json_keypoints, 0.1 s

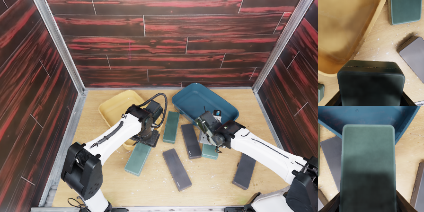R 296 -171 150, 50 -16 -85, -25 -97 4, 68. L 283 127 143, 16 -1 -99, -36 -93 -5, 69. Camera -123 70 896, 63 0 -78, -1 -100 0
{"right": {"points": [236.5, -151.1, 251.9, 307.5, -128.0, 148.1, 285.0, -213.2, 151.2]}, "left": {"points": [263.9, 128.1, 261.7, 267.2, 85.4, 141.0, 299.4, 168.6, 145.6]}}

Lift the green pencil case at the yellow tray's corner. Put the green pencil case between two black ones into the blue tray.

{"right": {"points": [284.3, -148.7, 252.7, 347.7, -112.0, 150.5, 346.5, -187.7, 150.6]}, "left": {"points": [284.0, 132.1, 257.8, 297.4, 101.2, 136.5, 303.6, 177.2, 141.9]}}
